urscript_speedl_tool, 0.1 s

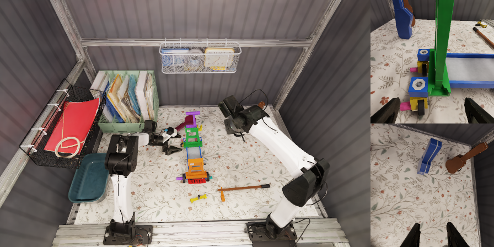R 240 636 500, 27 78 57, 94 -34 1, 32. L -36 828 527, 95 29 7, 7 0 -100, 80. Camera 894, 0 78 63, 100 0 0

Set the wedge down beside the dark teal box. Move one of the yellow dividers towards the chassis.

speedl(in_tool([-0.060, 0.093, 0.005, -0.04, -0.28, -0.09]), a=5) # right
rq_move(162) # right
speedl(in_tool([0.061, -0.027, -0.040, 0.09, -0.11, 0.26]), a=5) # left
rq_move(22) # left
